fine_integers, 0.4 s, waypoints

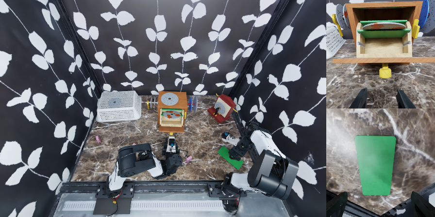R 185 -395 76, 2 -1 -100, 68 -74 2, 95. L 255 -2 94, 99 -5 -12, -5 -100 0, 41. Camera -122 56 856, 64 -1 -77, -1 -100 1
18485,-39454,7599,29139,11350,177,9520,25453,-169,9350,23255,-630,20591,4131

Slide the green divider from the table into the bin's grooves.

18054,-38906,855,29278,11261,191,9520,25474,-253,9424,23229,-600,20587,4164
